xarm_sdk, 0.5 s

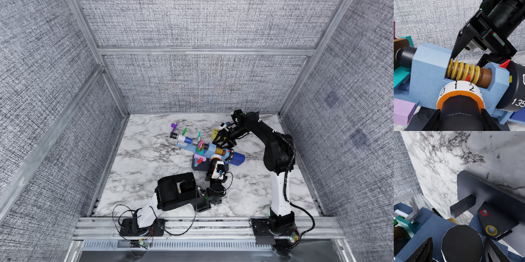R 383 -61 125, -19 75 -64, -5 -65 -75, 56. L 271 -44 120, 100 -9 2, -8 -99 -11, 43. Camera -132 55 878, 63 0 -78, 0 -100 0
right.set_servo_cartesian([383.2, -60.7, 125.1, -130.1, 9.2, 6.5])
right.set_gripper_position(497)
left.set_servo_cartesian([271.3, -44.2, 119.8, -78.0, -83.3, -106.9])
left.set_gripper_position(384)

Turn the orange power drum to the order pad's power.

right.set_servo_cartesian([390.2, -82.5, 138.7, -129.8, 10.3, 5.7])
right.set_gripper_position(499)
left.set_servo_cartesian([270.5, -44.7, 120.6, 66.8, -86.9, -251.7])
left.set_gripper_position(247)
